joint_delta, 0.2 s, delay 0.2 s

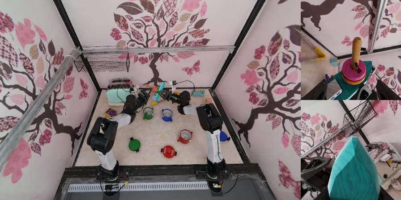R joints 19 128 78 69 -50 50, 484 -5 236, 33 92 21, 81 -16 -57, 58. L joints -21 101 55 45 19 -77, 463 74 244, 77 -64 0, -15 -18 97, 75. Camera -139 68 879, 65 0 -76, -2 -100 -1

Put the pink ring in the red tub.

R500500499500500500459 L482533572451475512501
